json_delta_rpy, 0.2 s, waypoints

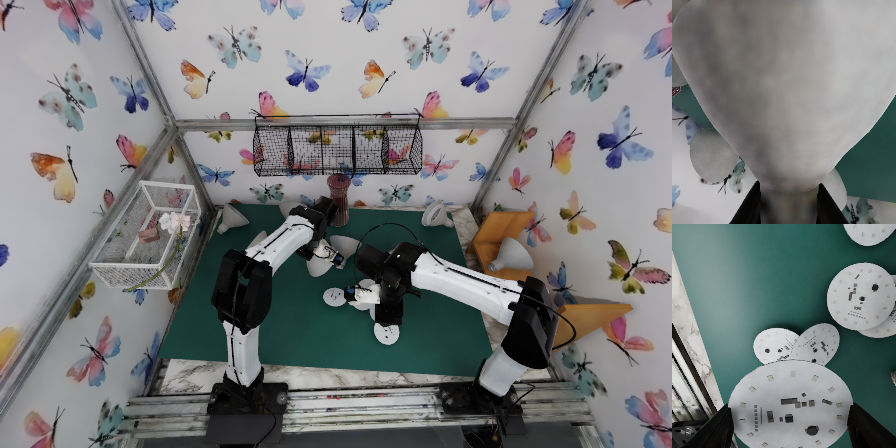R 193 -59 142, 3 1 -100, 99 -10 3, 77. L 405 172 145, 39 19 -90, -83 50 -25, 33. Camera -149 81 885, 66 0 -75, 0 -100 1

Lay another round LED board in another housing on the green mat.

{"right": {"position": {"x": 1.0, "y": -36.1, "z": 31.9}, "rotation": {"roll": 0.0, "pitch": 0.9, "yaw": 0.2}, "grip": 0.77}, "left": {"position": {"x": -24.0, "y": -47.5, "z": 24.0}, "rotation": {"roll": -24.6, "pitch": 2.2, "yaw": -0.7}, "grip": 0.00}}
